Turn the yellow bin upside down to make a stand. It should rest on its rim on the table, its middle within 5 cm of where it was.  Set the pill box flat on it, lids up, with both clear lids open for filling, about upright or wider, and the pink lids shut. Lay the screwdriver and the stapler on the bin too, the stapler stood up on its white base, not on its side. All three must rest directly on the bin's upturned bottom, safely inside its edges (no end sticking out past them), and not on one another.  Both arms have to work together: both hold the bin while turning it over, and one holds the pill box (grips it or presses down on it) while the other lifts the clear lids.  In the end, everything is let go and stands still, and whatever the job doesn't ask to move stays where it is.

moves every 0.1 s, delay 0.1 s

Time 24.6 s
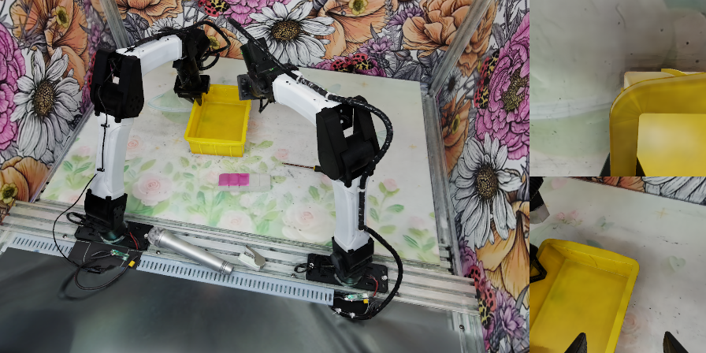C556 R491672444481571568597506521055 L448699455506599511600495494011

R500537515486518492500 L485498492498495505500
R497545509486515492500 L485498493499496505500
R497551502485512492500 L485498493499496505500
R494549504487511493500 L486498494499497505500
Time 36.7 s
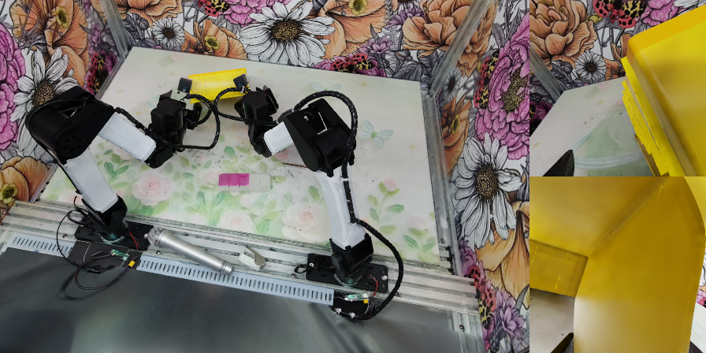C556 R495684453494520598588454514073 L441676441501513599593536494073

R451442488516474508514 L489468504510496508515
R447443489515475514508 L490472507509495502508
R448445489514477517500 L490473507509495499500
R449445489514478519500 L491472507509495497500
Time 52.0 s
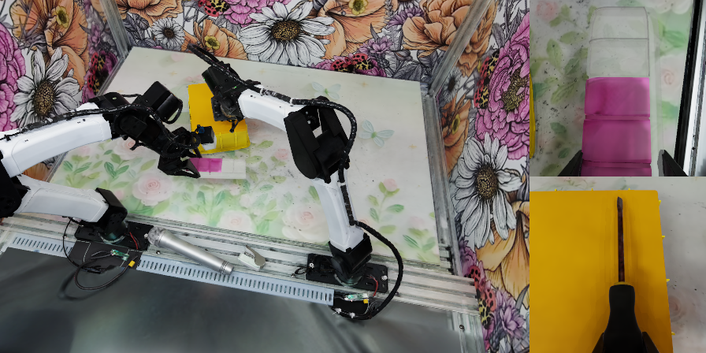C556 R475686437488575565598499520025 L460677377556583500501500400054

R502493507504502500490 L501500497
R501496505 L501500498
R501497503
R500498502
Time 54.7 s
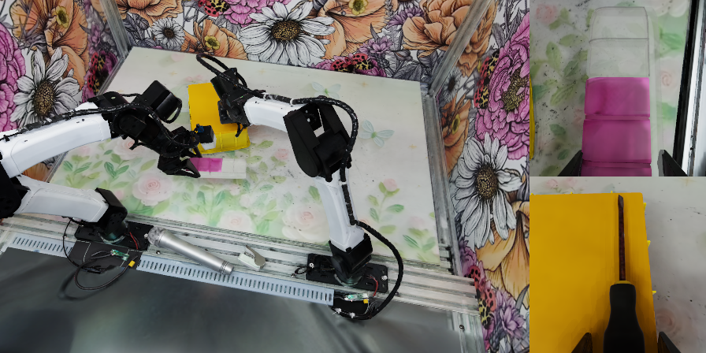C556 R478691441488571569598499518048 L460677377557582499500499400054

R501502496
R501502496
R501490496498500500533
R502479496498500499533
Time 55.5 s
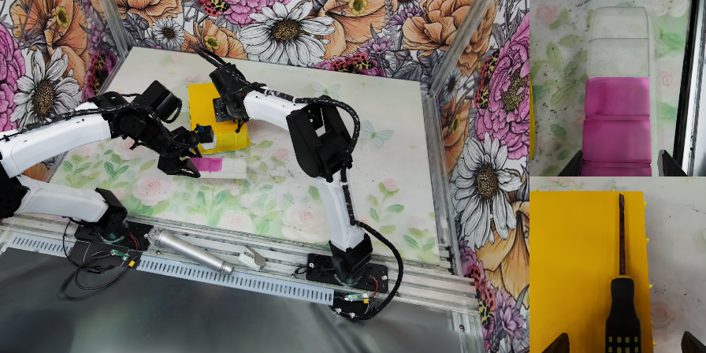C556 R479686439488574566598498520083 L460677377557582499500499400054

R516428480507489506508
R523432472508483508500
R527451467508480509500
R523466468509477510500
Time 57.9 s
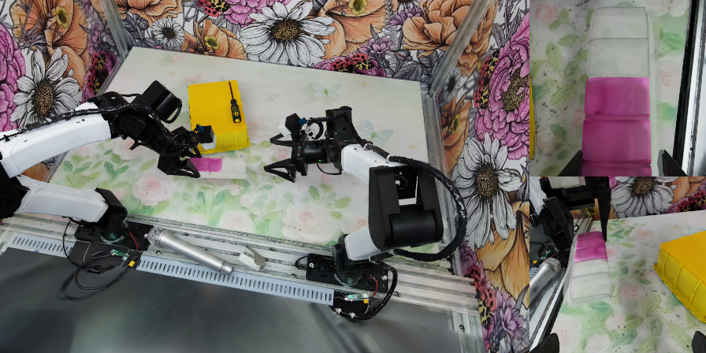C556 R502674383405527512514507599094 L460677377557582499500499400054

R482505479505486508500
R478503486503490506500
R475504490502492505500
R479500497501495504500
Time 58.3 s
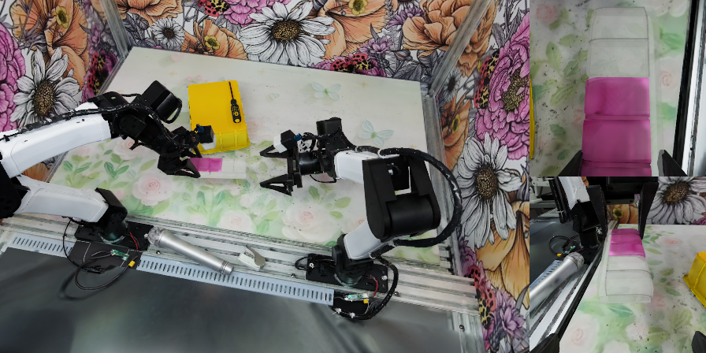C556 R497678376402521498499502600094 L460677377557582499500499400054

R483499502500498503500
R485498504
R487500505
R488502505
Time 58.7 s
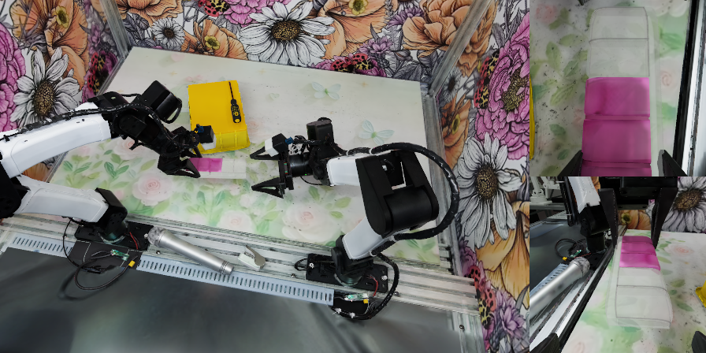C556 R492678374402519494494500600094 L460677377557582499500499400054

R489502506
R490503506
R490503505
R493503504
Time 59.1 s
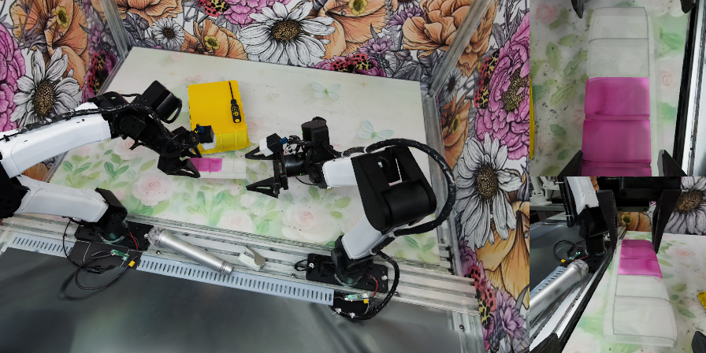C556 R489678374402518494494500600094 L460677377557582499500499400054

R495503504
R497502505
R498503504
R498503503
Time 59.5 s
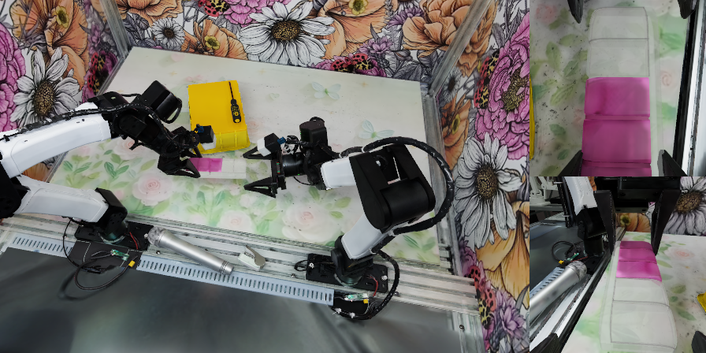C556 R488678375402518495495499600094 L460677377557582499500499400054

R498503503
R498503502
R499501502
hold
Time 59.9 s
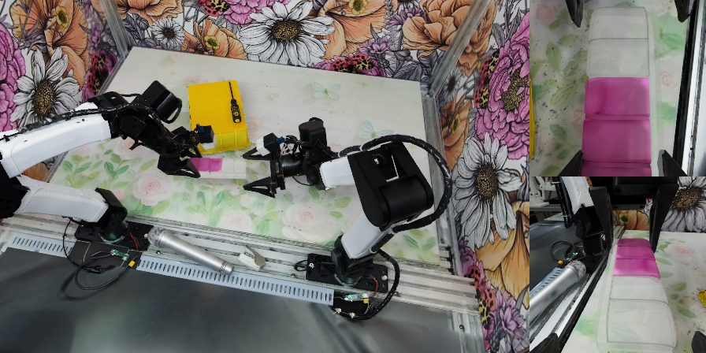C556 R488679375402519495495502600094 L460677377557582499500499400054

hold
hold
R497500497501497500500
R495501492501494500500
R495501488501494500500
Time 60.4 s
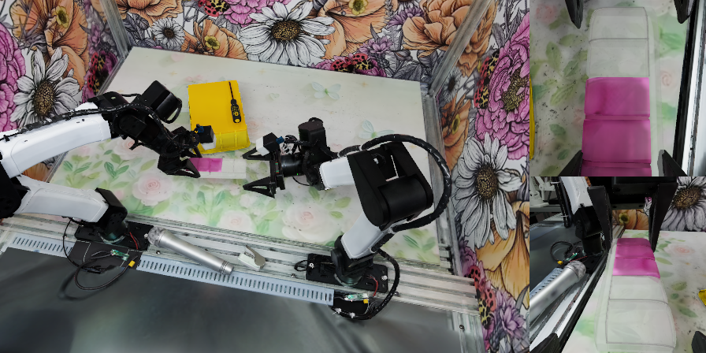C556 R487680375402519495495503600094 L460677377557582499500499400054

R497499486501496501500
R499496488501497501500
R501494489
R501488492
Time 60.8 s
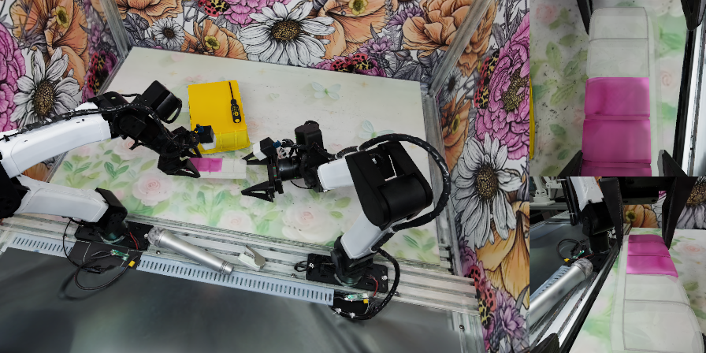C556 R486681372402519492492503600094 L460677377557582499500499400054

R501486493
R501485493
R500484494
R500481495
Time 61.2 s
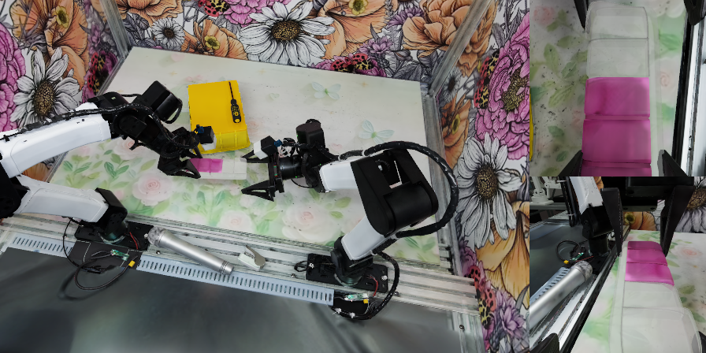C556 R487678372402520493493501600094 L460677376557582498499499400054

R500478495500497501500
R500477492500497501500
R500477490500497501500
R500478486499497501500
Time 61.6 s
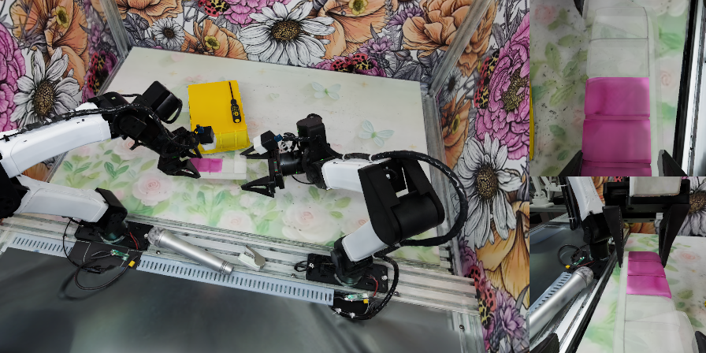C556 R486673372402519493493501600094 L460677377556583499499499400054

R500479484
R500483480
R500486478
R501491476
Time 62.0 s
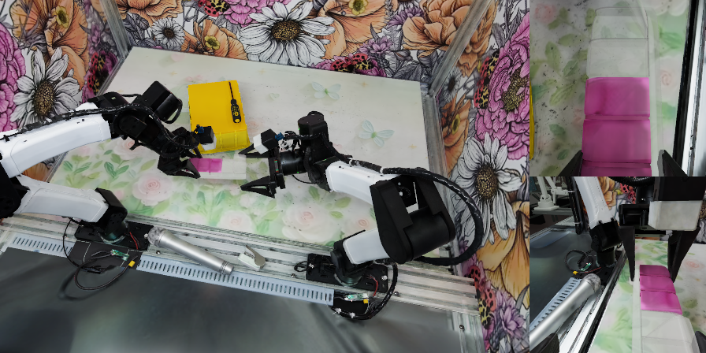C556 R486668367402518491491500600094 L460677377556583499500499400054

R502498475
R502503498497501499500
R501505521497501499500
R501504527
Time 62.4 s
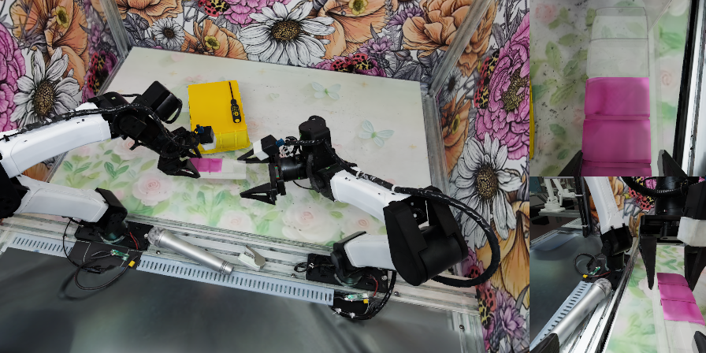C556 R486666363402518490490501599094 L460677377556583499500499400054

R498506530
R494509526504498502500
R494509522505497502500
R489515515506498503500
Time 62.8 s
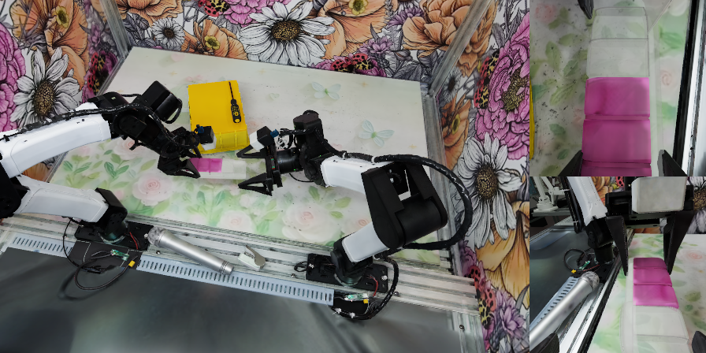C556 R484673372403521490492508599094 L460677377556583499500499400054

R484515508508498504500
R485513505507498504500
R489510498505499503500
R494500495505501503500
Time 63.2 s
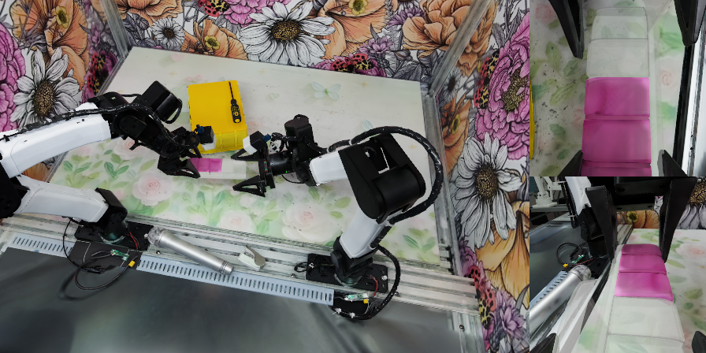C556 R480680374403520489490506599094 L460677377556583499500499400054

R497496491505501502500
R499497489503501501500
R500493491503501501500
R501490493503501502500
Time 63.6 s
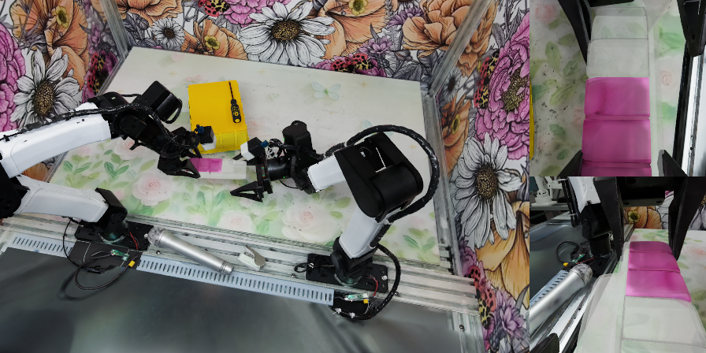C556 R479681372402520490491504599094 L460677377557582499500499400054

R500487494503500502500
R500484495503499502500
R500481495503498502500 L499500502
R500480495502497501500 L499500502
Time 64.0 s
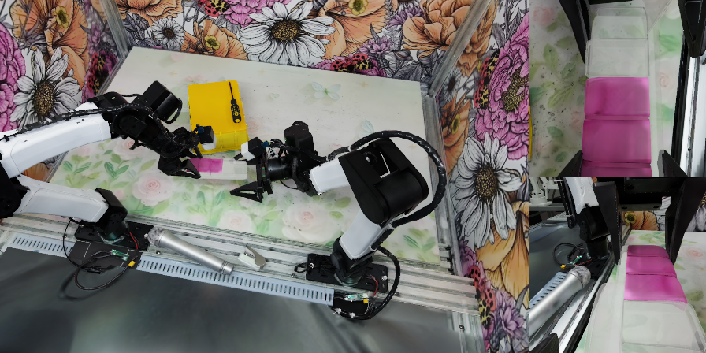C556 R480680372402520493493503600094 L460677376557582498499498400054

R499479495501497501500 L499501502
R499477495501497501500 L498501503
R500477492500497501500 L499500502
R500478490500497501500
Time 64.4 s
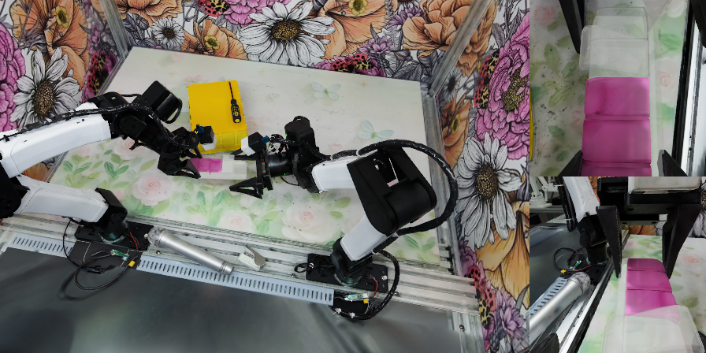C556 R479675372402519493494502600094 L460677376557582499499499400054

R500479486500497501500
R500480484
R500483481
R501486479
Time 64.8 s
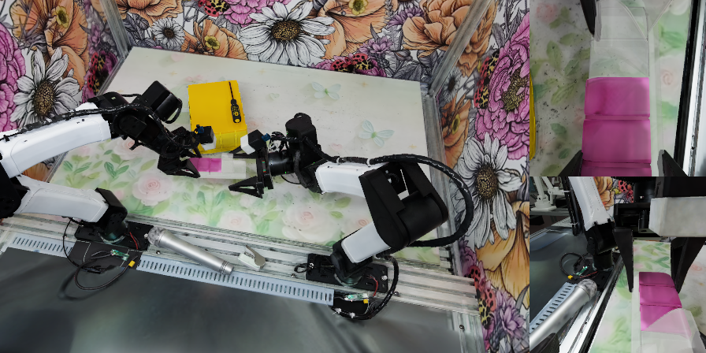C556 R479669368402518492492501600094 L460677377556583500500500400054

R501492478 L501499499
R502498477 L501499499
R507500492497501498500 L501499499
R511499508497501498500 L501499498
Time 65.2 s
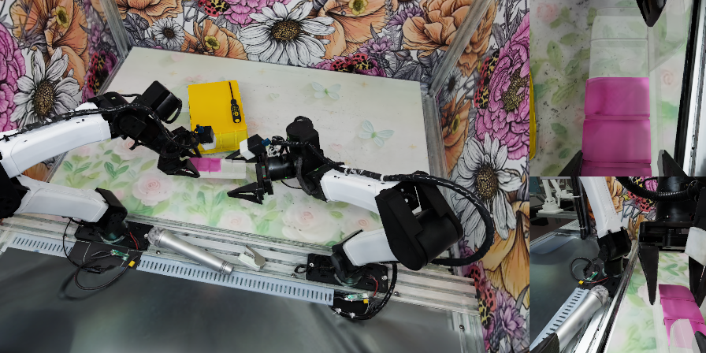C556 R479666362402517490490499599094 L460677377556583500500500400054

R521499522 L501499498
R528495527 L501499498
R524494519 L501499499
R524496506501495501500 L501499499
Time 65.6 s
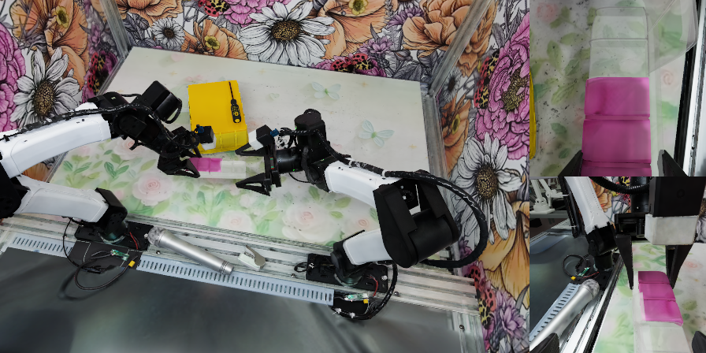C556 R484666368402519494495503600094 L460677377556583500500500400054

R523499498501494501500
R524499496501494501500
R522498497501495502500
R516498494500495502500
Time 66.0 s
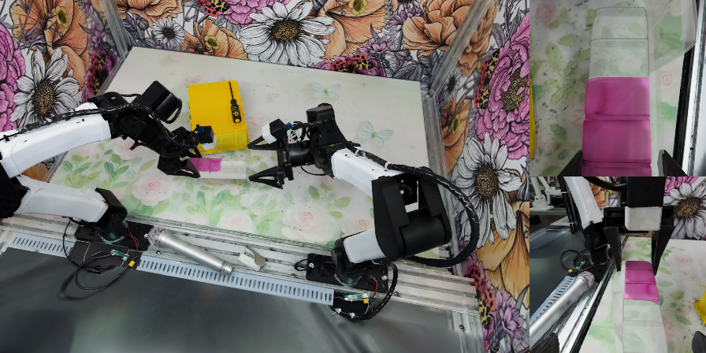C556 R491666373402520494494502600094 L460677377556583499500499400054

R513498492499495503500
R512496493499496503500
R512494495500497503500
R511493495500497503500
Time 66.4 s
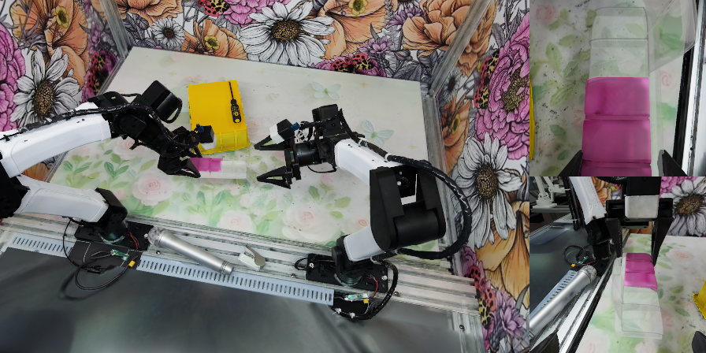C556 R496667374403521492493502600094 L460677377557582499500499400054

R510493495500497503500
R510494495499497504500
R508493494499498504500
R505492493499498504500
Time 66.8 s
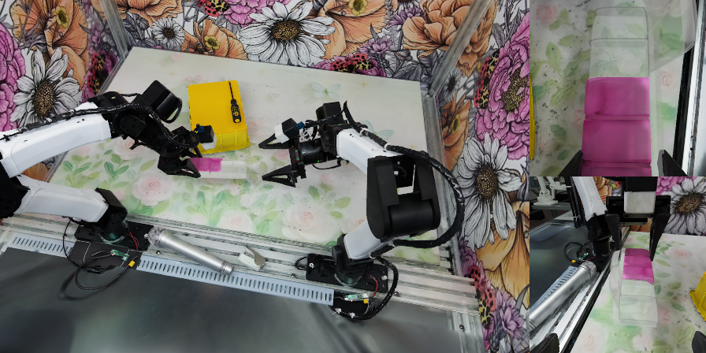C556 R499668375403522491491501600094 L460677377557582499500499400054

R502491492499498504500
R502490495500499504500
R501489496500499505500
R501489497499499505500
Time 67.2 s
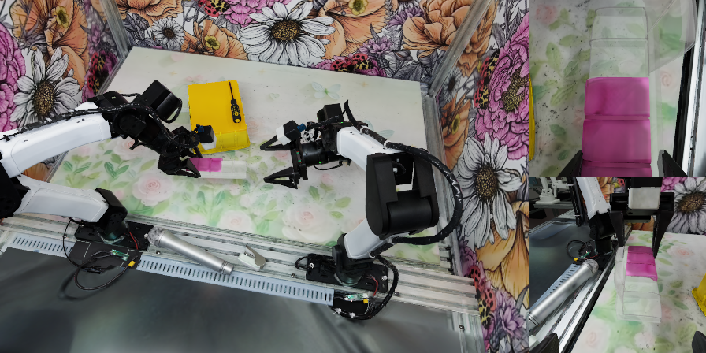C556 R500668374403522490490501600094 L460677377557582499500499400054

R501490498499500504500
R501493498
R501496499
R500497499
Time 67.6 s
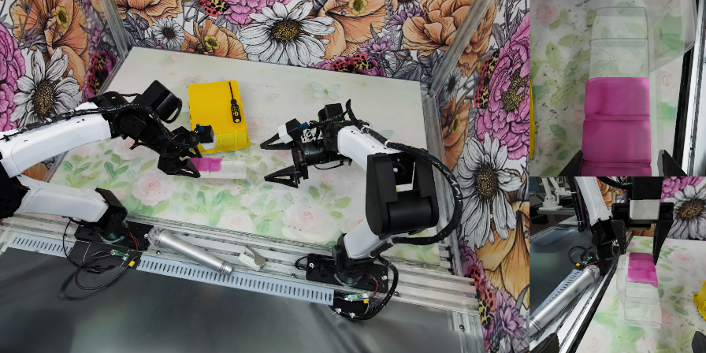C556 R500666373402518490490501599094 L460677377557582499500499400054

R500499499
hold
hold
hold
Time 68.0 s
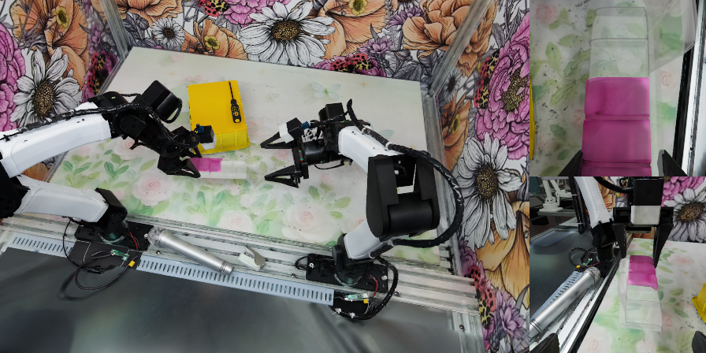C556 R500665373402518490490501600095 L460677377557582499500499400054

R500502500
R500502499
R500502499
R500502499
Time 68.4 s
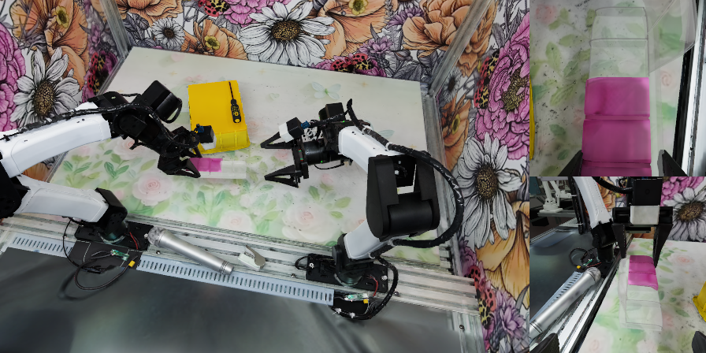C556 R500665373402518490490502600095 L460677377557582499500499400054

R500502499
R506501504500503498500 L499499502500496500490
R511499509500507497500 L499499504500493500490
R520497517500513496500 L497498508500486500490
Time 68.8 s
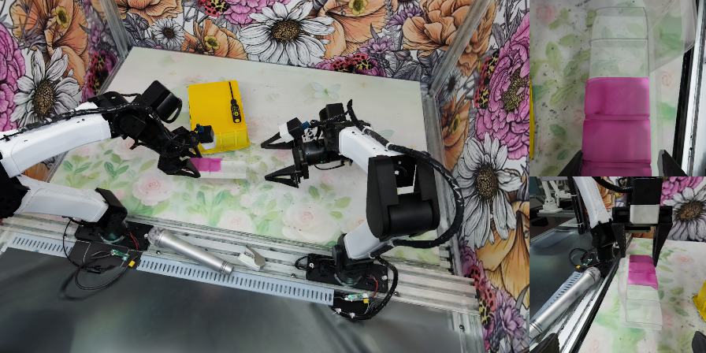C556 R501665373402518491492502600095 L460677377557582499501498400054

R526496522499517494500 L496497512501480500490
R531497528498521492500 L495496516502475500490
R533498531497522491500 L495497519502473500490
R535498533497524490500 L494499520502471500490
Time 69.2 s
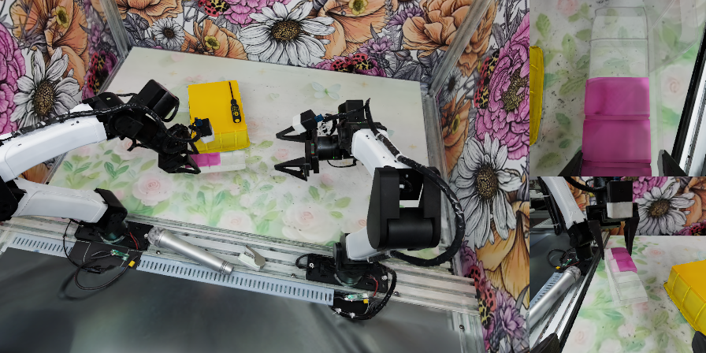C556 R509662380403521509509502600095 L459675379556582508518497402054

R536498534497524490500 L494500521502470501490
R535496534497524491500 L493500521502469501490
R534495534498523491500 L493500522502469501490
R529494531499520492500 L492499523503468500490
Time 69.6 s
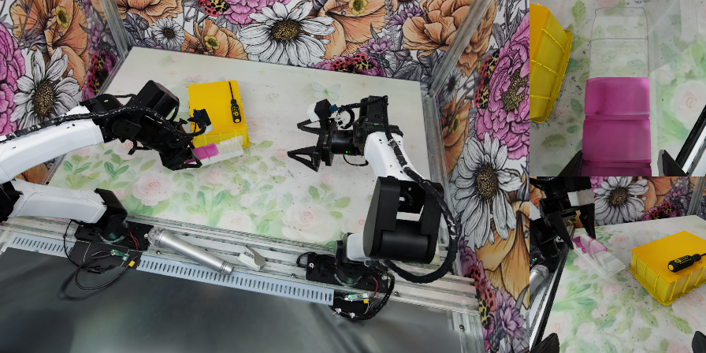C556 R519662388409529530533505594095 L458675383551583521542497409054

R525492528500517492500 L493497524504468500490
R517492521502512494500 L494496526504468499490
R512493515503508495500 L494494527505467499490
R508494511503505496500 L495493529505467499490
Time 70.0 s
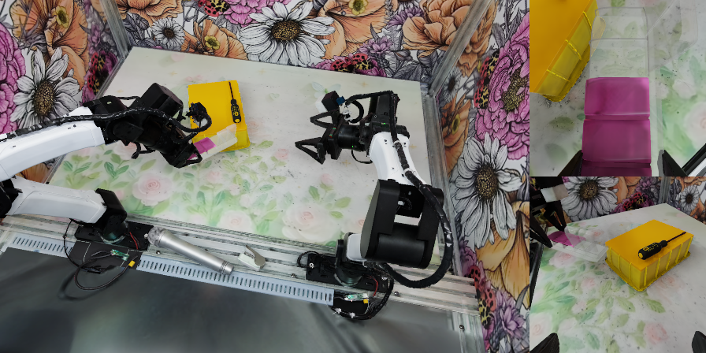C556 R525661394415534541546506589095 L456675387542585532565496424054

R506495510503503496500 L496491530506468499490
R505495509503503496500 L496492532506468499490
R505495509503502497500 L496493532506468499490
R504496507503502497500 L496494533506468500490
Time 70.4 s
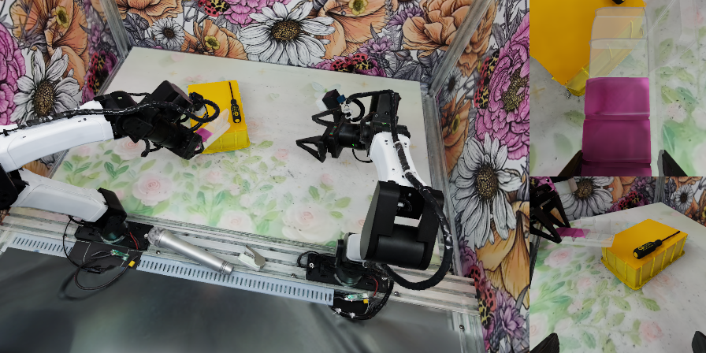C556 R526661395417535544548504588095 L455674394531585543583497445054

R503498505 L496495533506468500490
R502500503 L496496536506468500490
L495498537505468501490
L496500541505468501490
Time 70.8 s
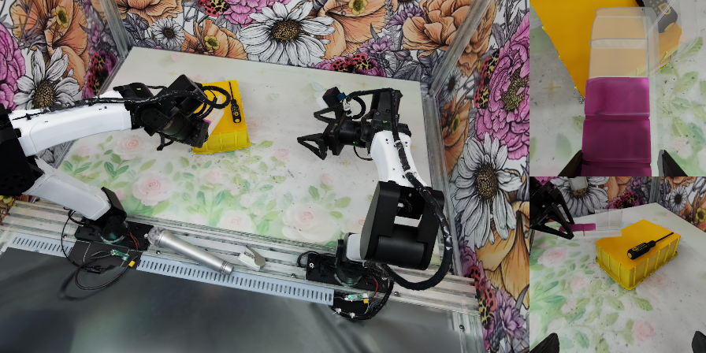C556 R526660396418536546549502587095 L457674402518585550595497469054

L495501545505468502490
L494503547506469502490
L494505548506471503490
L493504540505477503490
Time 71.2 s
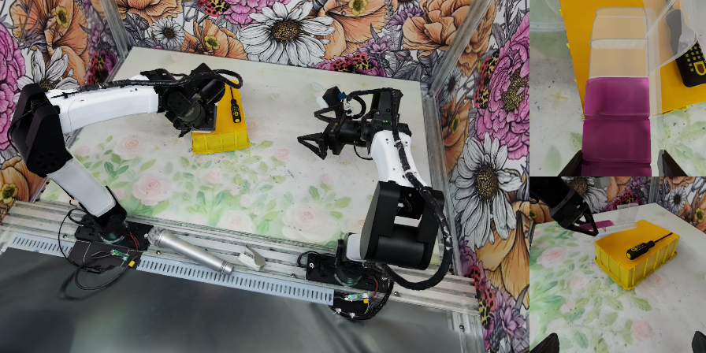C556 R527660396419536546549501587095 L459676415504585552600497497054

L493506537505483504490
L492506533505488504490
L492507532505491504490
L494506529505493504490
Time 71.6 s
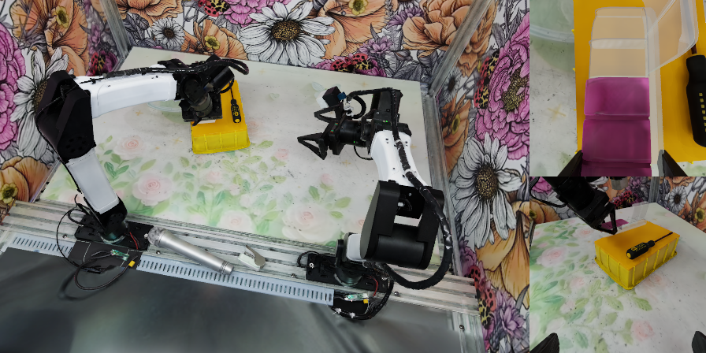C556 R527660396418536546549502587095 L459679426496585552599497513054

L495503524506495504490
L496501521506496504490
L496501518505497504490
L495501518505498504490
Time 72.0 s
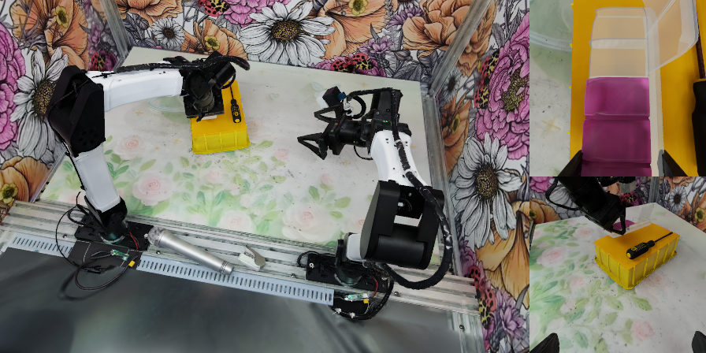C556 R527660396418536546549502587095 L459681432494585552599497517054

L495502517505498504490
L495502515504499505490
L496502515504499505490
L496502514504499504490
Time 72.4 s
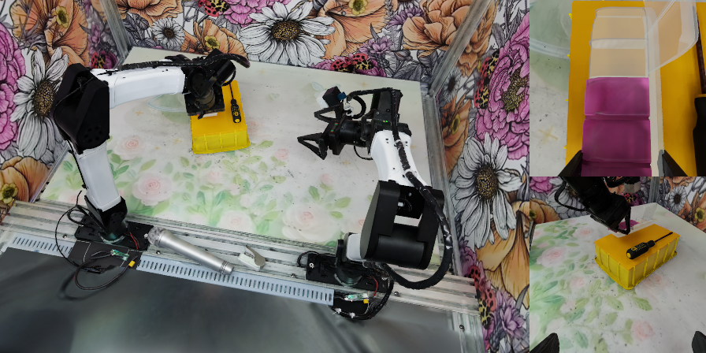C556 R527660396418536546549502587095 L459682435493585553598497518054

L496501511504499504490
L495500508504499504490
L496500506504499504490
L496500506504499504490
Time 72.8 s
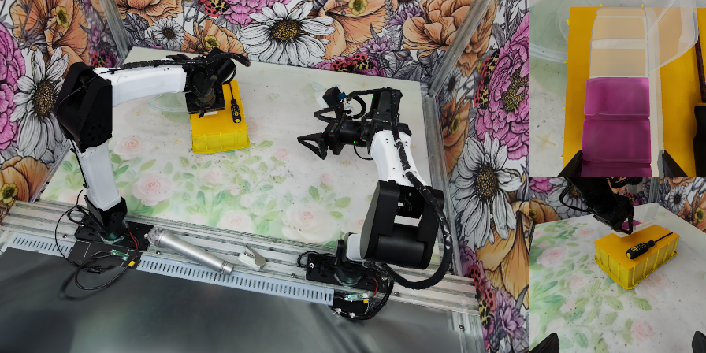C556 R527660396418536546549501587095 L459683437493584553598497518054

L495500506503499504490
L495500505503499504490
L495500505503499504490
L496500504503499503490
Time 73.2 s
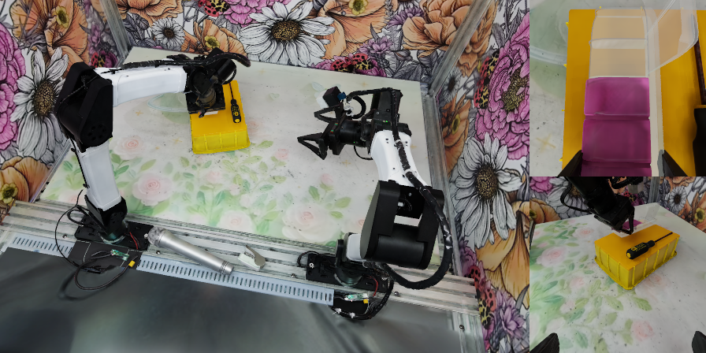C556 R527660396418536546549501587095 L459683437493584554598498517054

L497500502502499502490
L498501501
L498502499
L499502498
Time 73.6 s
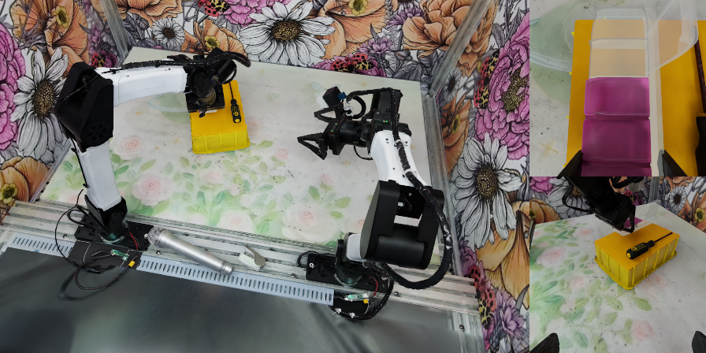C556 R527660396418536546549501587095 L458682439490582556598499518054

L499502498
L499502498
L499502498
L499502498
L499502498
L500502498
hold
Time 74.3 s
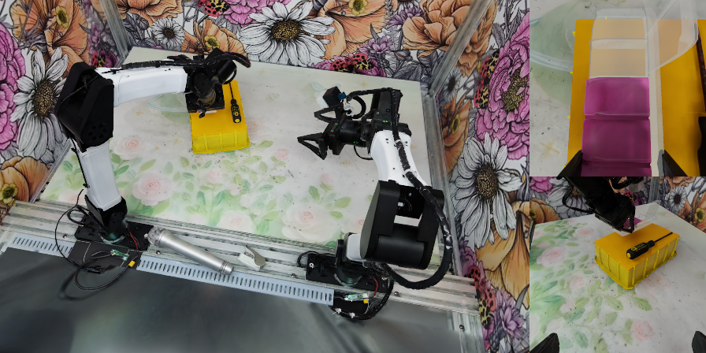C556 R527660396418536546549501587095 L458682438490582556598500518054

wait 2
L503507499
L507514498
L507517499
L507518500
L506514501
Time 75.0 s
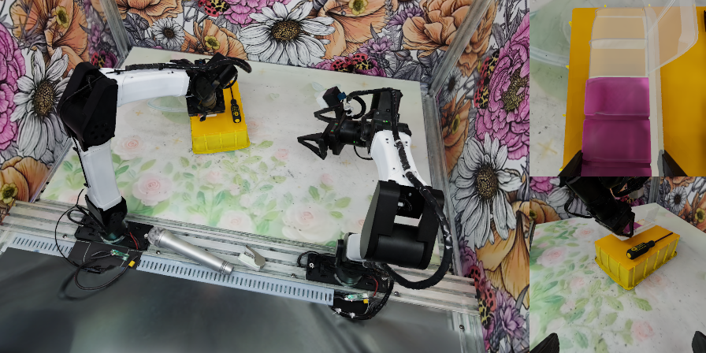C556 R527660396418536546549501587095 L458687438489583555598501518054

L505512502
L505511502
L504514500
L503513499
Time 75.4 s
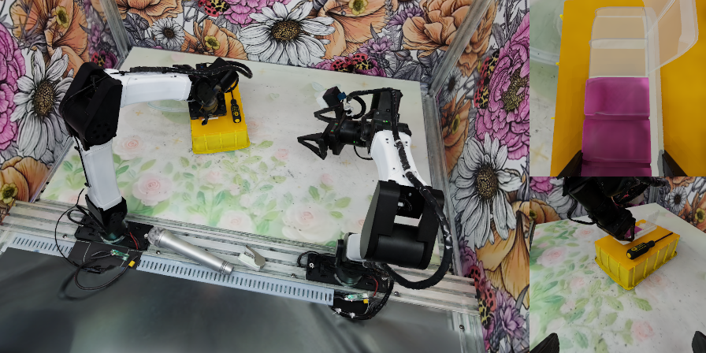C556 R527660396418536546549501587095 L459689439490582557598499518054

L502512497
L502510496
L501510495497500501490
L501510495496500501517
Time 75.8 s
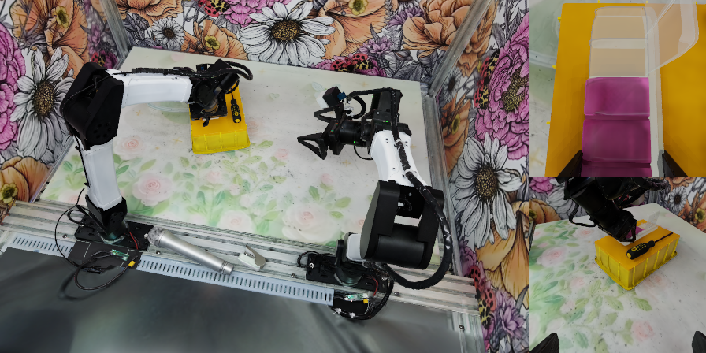C556 R527660396418536546549501587095 L459690439490581558598499519054

L501510495496500501517
L501509495496501500515
L501507495496501500500
L500507495496501500500
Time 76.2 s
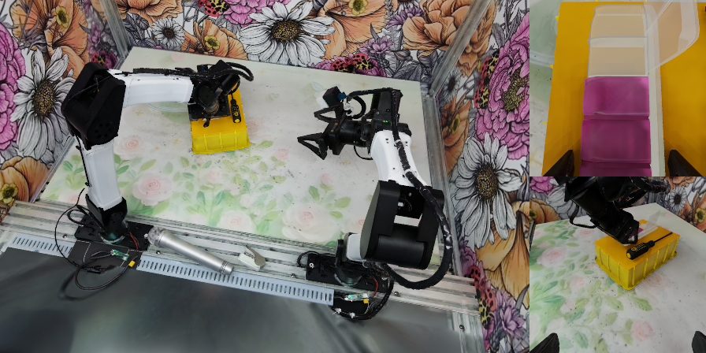C556 R527660396418536546549501587095 L459690439489581558598499519070

L500507496497500500500
L501495493
L502484489
L502469484
L504455481499501500500
L504439474500503499500
L505425469502503498500
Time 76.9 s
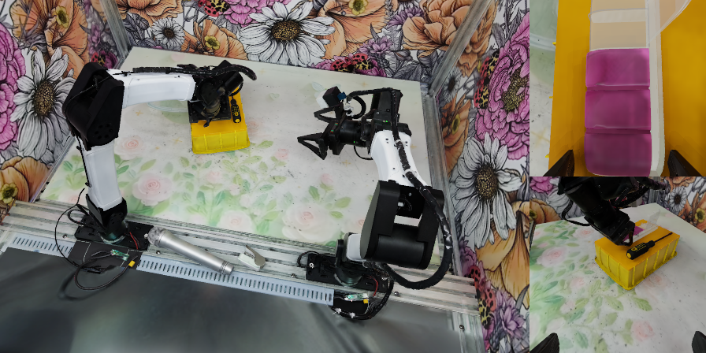C556 R527660396418536546549501587095 L460688433488585551598504518070

L507420459502505497525
L508423451501507497525
L509446450499508499514
L509465453497508500500
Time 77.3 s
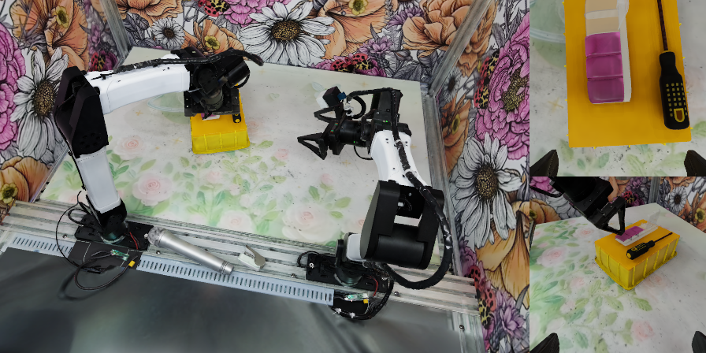C556 R527660396418536546549501587095 L466670421493586550600502509094

L511478458497508500500
L508481471499505499500
L512482473500505497500
L515484473500506496500
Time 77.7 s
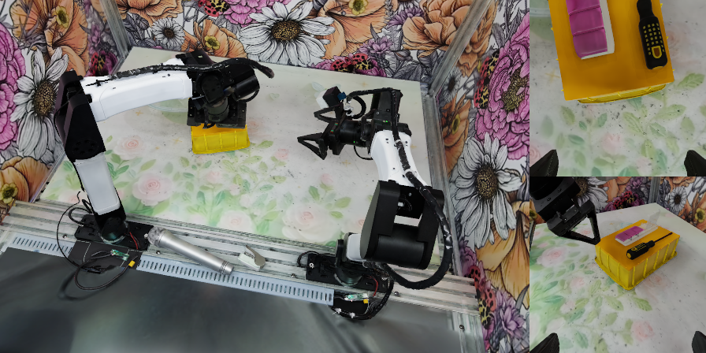C556 R527660396418536546549501587095 L471668407495590544600506499094

L520487469499507496500
L518487475500506496500
L517490475500506496500
L515493473500506497500
